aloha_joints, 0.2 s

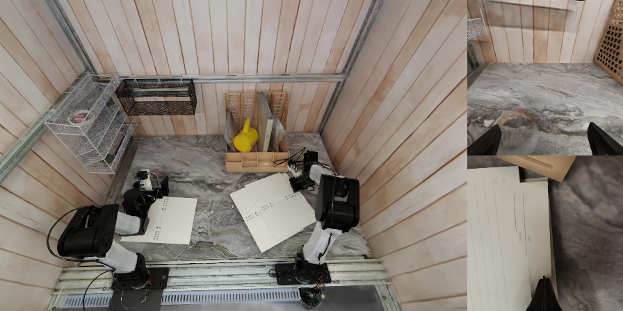R joints -12 103 63 -34 -8 -29, 366 -356 21, 27 9 -96, 30 -95 0, 0. L joints 3 91 14 66 9 -3, 378 295 109, 98 -11 -18, -10 -99 7, 93. Camera -133 -50 879, 64 -1 -77, -3 -100 -1
[0.051, 1.584, 0.253, 1.160, 0.156, -0.048, 1.00, -0.201, 1.805, 1.094, -0.592, -0.134, -0.498, 0.00]

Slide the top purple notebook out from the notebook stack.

[0.051, 1.584, 0.253, 1.160, 0.156, -0.048, 1.00, -0.194, 1.800, 1.076, -0.587, -0.131, -0.490, 0.00]
